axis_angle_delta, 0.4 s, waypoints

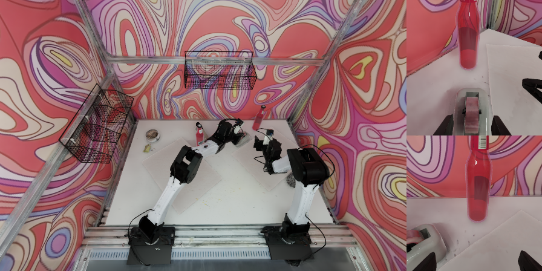R 505 -288 93, 98 -3 -20, -3 -100 0, 78. L 534 -156 105, 57 -75 -34, -79 -61 1, 36. Camera -130 82 883, 64 -1 -77, -1 -100 1

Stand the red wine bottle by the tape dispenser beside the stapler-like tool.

right position: 4.0 0.0 0.0; rotation: 0.75 -0.08 -0.65 0.6; gripper: 7.9
left position: -3.0 5.0 0.0; rotation: 0.45 -0.78 0.44 0.4; gripper: 3.6
